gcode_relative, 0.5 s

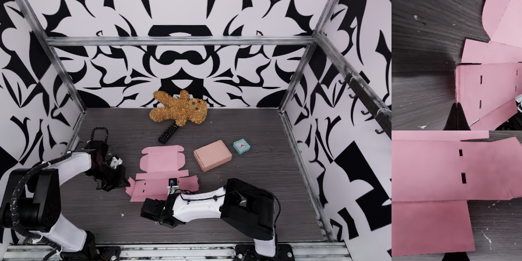R 172 11 33, 48 -2 -88, 6 -100 5, 0. L 260 218 51, 1 -50 -87, 29 -83 48, 1. Camera -120 -52 878, 63 -2 -78, -1 -100 1

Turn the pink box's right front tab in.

T1 G91 G1 X2.6 Y-22.5 Z3.1 A0.1 B-0.3 C0.0 S0.0
T2 G91 G1 X0.0 Y0.0 Z0.0 A0.0 B0.0 C0.0 S0.0
